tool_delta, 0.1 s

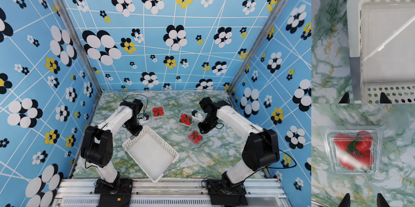R 293 758 399, 0 100 0, 82 0 57, 32. L -135 770 391, -1 100 -7, 70 -4 -71, 37. Camera 885, -1 77 63, 100 1 0

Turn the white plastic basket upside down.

R500500500500500500501 L503492488505506501501
